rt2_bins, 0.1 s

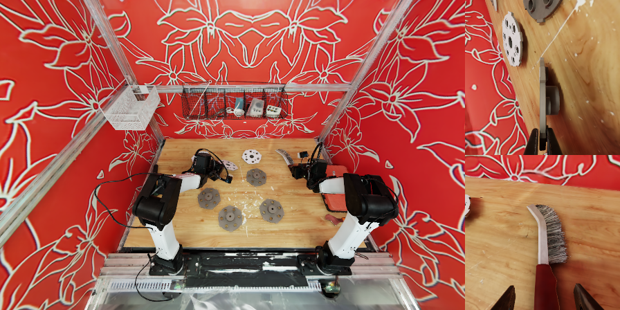R 468 -300 59, 83 19 -52, 22 -98 -1, 57. L 449 130 79, 65 -49 -59, -47 35 -81, 6. Camera -60 64 791, 64 1 -76, 0 -100 -1

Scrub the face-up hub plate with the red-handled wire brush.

0 128 128 128 128 128 128 101 128 128 128 128 128 128 255
